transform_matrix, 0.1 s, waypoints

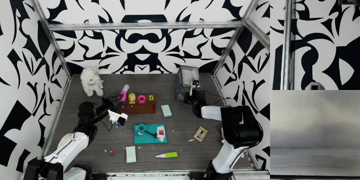R 477 -295 94, 84 -11 -53, -13 -99 0, 44. L 324 132 265, 66 -75 -1, 3 4 -100, 40. Camera -124 68 889, 63 -1 -78, -1 -100 0
right matrix: 0.526 -0.133 0.840 0.477 -0.072 -0.991 -0.112 -0.295 0.847 -0.001 -0.531 0.094; gripper: 0.044
left matrix: -0.752 0.027 0.658 0.324 -0.657 0.038 -0.753 0.132 -0.045 -0.999 -0.011 0.265; gripper: 0.040

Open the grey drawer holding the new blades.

right matrix: 0.538 -0.118 0.835 0.457 -0.066 -0.993 -0.098 -0.294 0.841 -0.003 -0.542 0.091; gripper: 0.046
left matrix: -0.751 0.025 0.660 0.324 -0.659 0.039 -0.751 0.132 -0.044 -0.999 -0.012 0.265; gripper: 0.000
